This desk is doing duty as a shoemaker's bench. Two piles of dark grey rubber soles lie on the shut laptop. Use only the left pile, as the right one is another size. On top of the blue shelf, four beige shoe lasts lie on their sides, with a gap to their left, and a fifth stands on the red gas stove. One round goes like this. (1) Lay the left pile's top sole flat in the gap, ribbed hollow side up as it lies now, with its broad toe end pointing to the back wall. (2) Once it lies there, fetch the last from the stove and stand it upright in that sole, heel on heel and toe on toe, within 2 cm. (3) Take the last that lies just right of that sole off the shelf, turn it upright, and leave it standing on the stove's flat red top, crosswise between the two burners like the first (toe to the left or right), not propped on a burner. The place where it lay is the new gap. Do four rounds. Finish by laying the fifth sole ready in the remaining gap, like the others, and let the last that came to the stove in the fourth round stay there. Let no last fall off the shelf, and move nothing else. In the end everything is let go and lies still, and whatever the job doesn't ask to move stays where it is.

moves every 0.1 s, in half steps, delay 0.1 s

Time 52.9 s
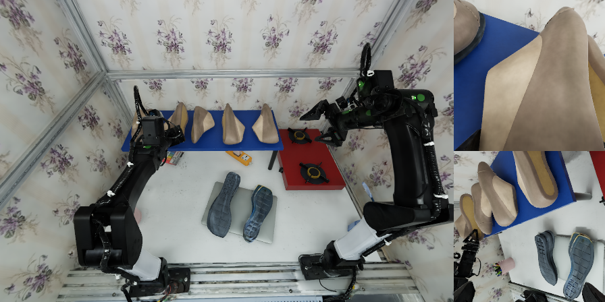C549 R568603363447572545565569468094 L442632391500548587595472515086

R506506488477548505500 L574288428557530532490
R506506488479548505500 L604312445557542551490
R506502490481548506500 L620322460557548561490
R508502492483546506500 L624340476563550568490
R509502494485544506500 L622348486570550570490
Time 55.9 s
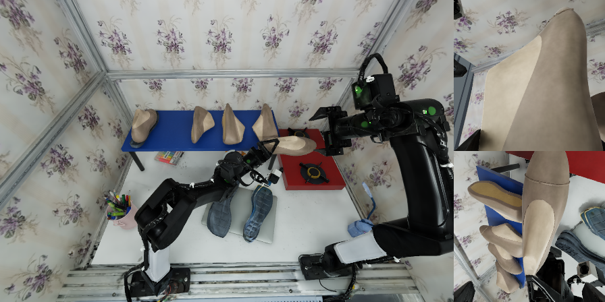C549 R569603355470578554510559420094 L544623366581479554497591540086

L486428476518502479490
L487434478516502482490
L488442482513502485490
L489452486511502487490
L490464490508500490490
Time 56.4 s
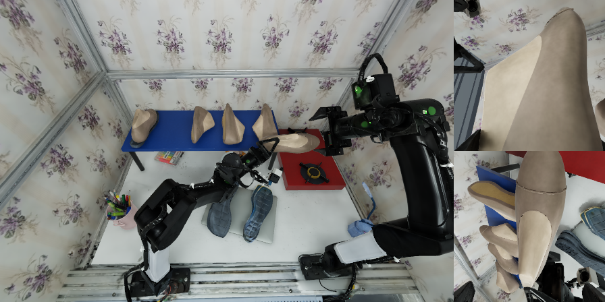C549 R569603355470578554510559420094 L543617364580470552503589546086

L495482495503500495490
hold
L501512506
L504516507495498503490
L504516507
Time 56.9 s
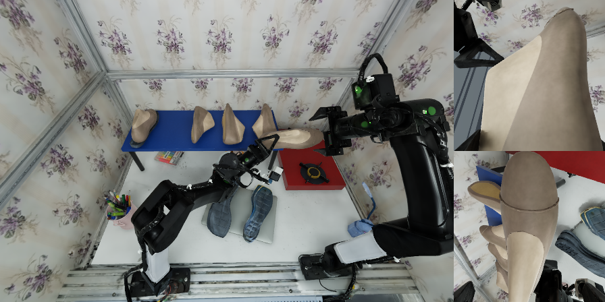C549 R569603355470578554510559420094 L542612363579465550507587549086

L504516507
L502514508
L503514505
L501512506
L501510504
L501506504
L500506502
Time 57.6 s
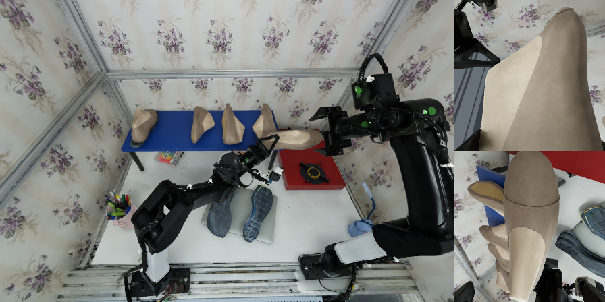C549 R569603355470578554510559420094 L542614363579467551506588548086

L500504502
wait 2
R496522517496502501500
R491544533495502503500
R483566549495502503500
R475570561
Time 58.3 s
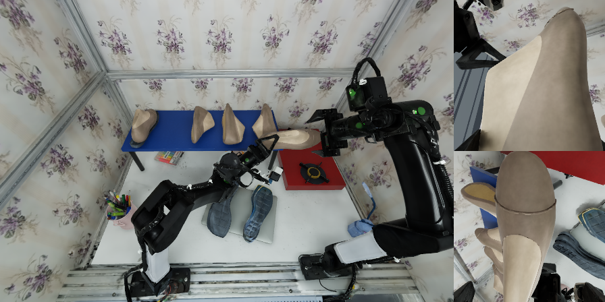C549 R569610358471581550511555417094 L542614363579467552506588548086

R471556562505504505500
R469544561509504504500
R475530551509504504500
R482524545507504504500
R492514535505504503500
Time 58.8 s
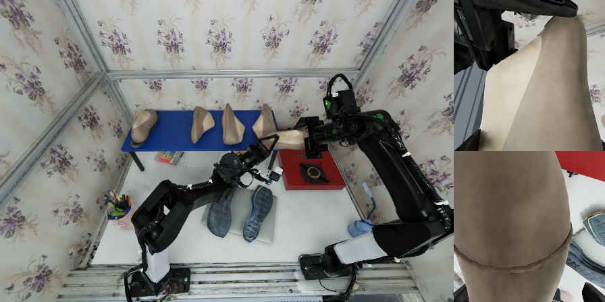C549 R564621366469580550511556418094 L542614363579467552506588548086

R496510526
R496508517
R499510513
R498512511
R498512509
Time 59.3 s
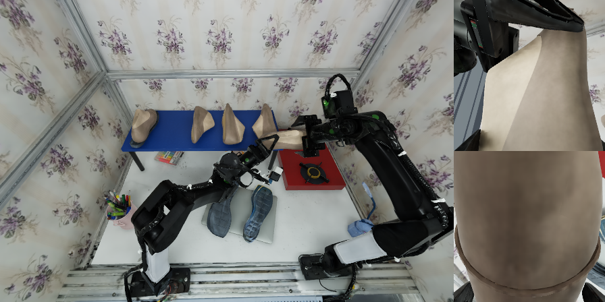C549 R563621368468579553510558419094 L542614363579467552506588548086

R499512506496504499460
R501508504498502499460
R500502502500502500460
R500502502500502498460
R500502502500502498460
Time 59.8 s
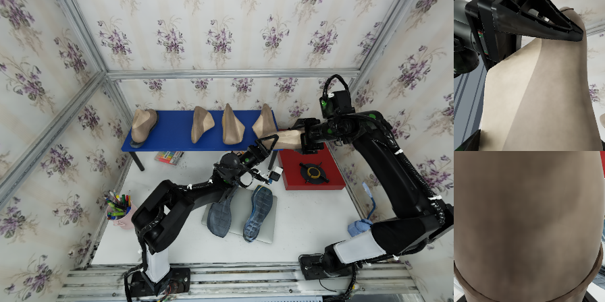C549 R563622369468580552509557418077 L542614364579467552505588547086

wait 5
L503498497
L503498497
L503498497
L503498497
L503498497
hold
hold
hold
hold
L501498498502500501514
L501498498502502501510
L501498498502502501509
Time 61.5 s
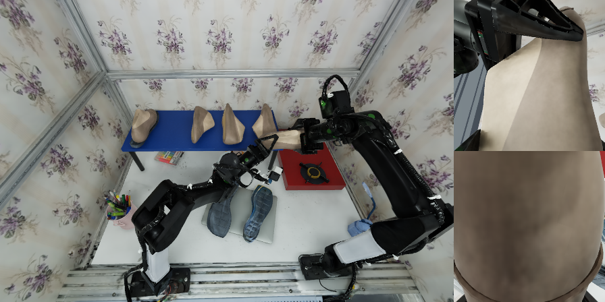C549 R563623369471581552509556418077 L542614364579467553505588548095

R501494498
R501492498 L500494498
R501492498 L500494498
R501492498 L478504485
R499492496503496503490 L458514471
R497492497503496503490 L424528456498502499500
